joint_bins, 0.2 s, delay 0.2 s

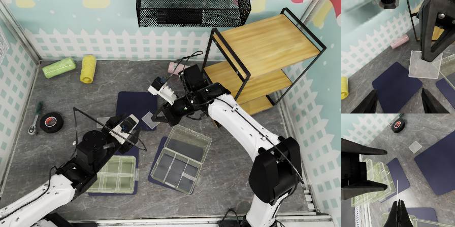R joints 27 110 93 -45 -47 -14, 341 13 190, -6 80 -60, 79 -34 -52, 1. L joints -35 70 30 24 -2 21, 324 95 181, 82 -49 -30, -57 -73 -36, 63. Camera -5 -3 863, 47 -5 -88, -2 -100 4

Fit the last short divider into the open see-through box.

138 113 112 122 154 125 0 136 138 142 105 124 112 176
